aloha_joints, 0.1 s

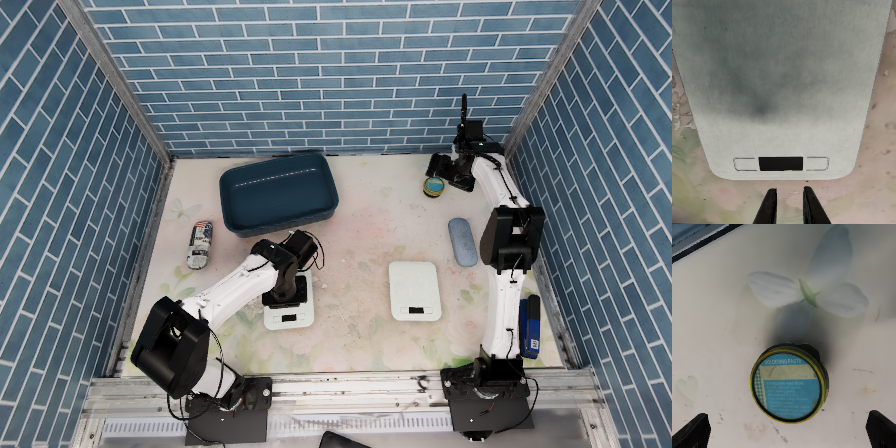R joints -1 138 126 -54 -9 20, 568 -299 85, 40 14 -90, -29 -92 -27, 91. L joints -36 87 58 -61 0 -38, 201 162 77, -1 1 -100, 4 -100 -1, 14. Camera -112 43 980, 51 -1 -86, -4 -100 -1
[-0.623, 1.524, 1.014, -1.070, 0.006, -0.671, 0.15, -0.022, 2.412, 2.196, -0.936, -0.149, 0.353, 0.99]

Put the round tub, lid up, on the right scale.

[-0.473, 1.528, 1.037, -1.083, 0.000, -0.477, 0.31, -0.015, 2.452, 2.166, -0.870, -0.145, 0.359, 1.00]
